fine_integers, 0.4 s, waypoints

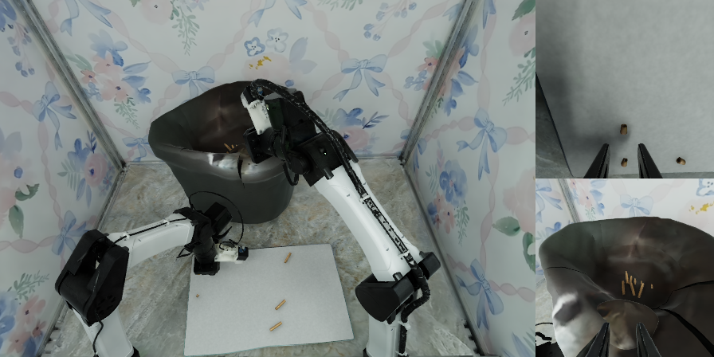R 412 -16 429, 73 52 -44, 58 -82 0, 24. L 273 131 35, 0 0 -100, -100 -8 0, 25. Camera -115 -73 876, 66 3 -75, 0 -100 -4
41220,-1627,42871,-23161,-7349,-14378,2394,27284,13129,3504,23107,-21255,-44,2527

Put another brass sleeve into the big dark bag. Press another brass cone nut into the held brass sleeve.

35250,-6045,40454,-24920,-6277,-12743,2484,27284,13148,3507,23114,-21261,-46,2482
